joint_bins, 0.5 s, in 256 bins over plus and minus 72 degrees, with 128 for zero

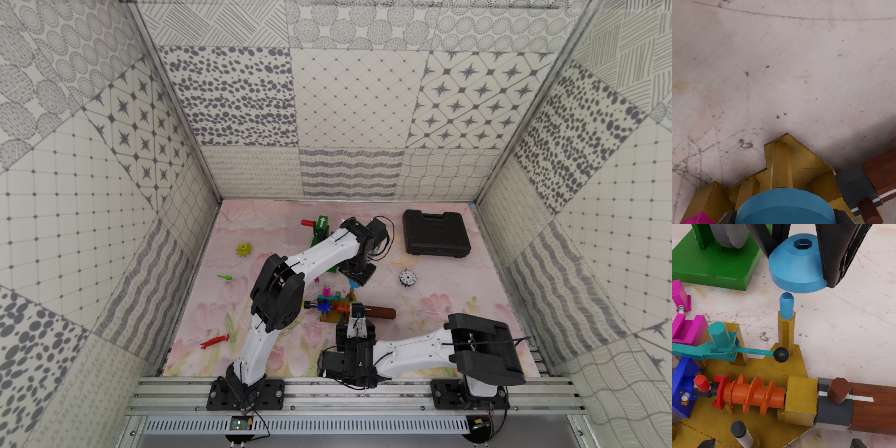R joints 85 106 57 -29 62 77, 177 11 84, 89 2 -47, 1 -100 -2, 57. L joints -46 122 110 -73 0 -8, 301 -2 107, 3 -6 -100, -60 -80 3, 45. Camera -116 76 888, 64 -1 -77, 0 -100 2

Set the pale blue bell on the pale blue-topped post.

128 127 127 129 128 127 162 128 128 128 128 128 128 0
